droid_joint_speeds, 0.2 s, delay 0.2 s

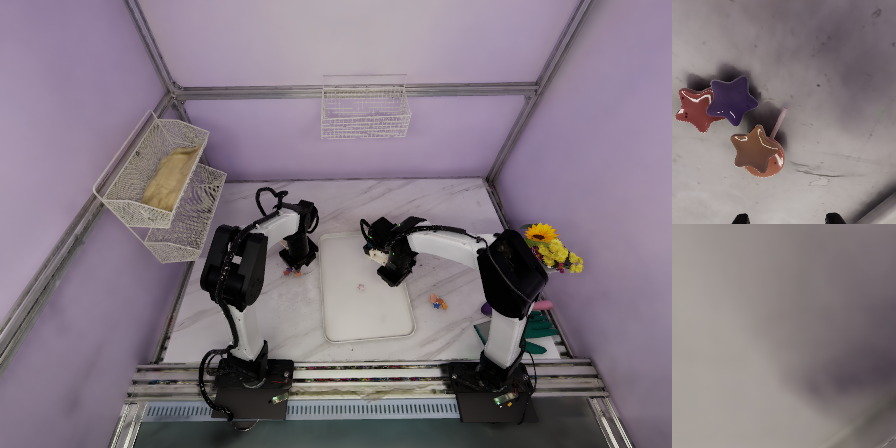R joints 40 109 76 -58 0 -5, 254 -78 50, -2 -1 -100, 72 -69 0, 18. L joints -17 106 71 -58 0 -59, 302 205 51, -4 1 -100, 65 -76 -3, 29. Camera -154 78 861, 61 2 -79, 2 -100 -1

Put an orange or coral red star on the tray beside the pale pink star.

[0.03, 0.09, 0.08, 0.02, 0.00, 0.03, 0.84, 0.09, 0.01, 0.00, 0.00, -0.03, -0.11, 0.69]
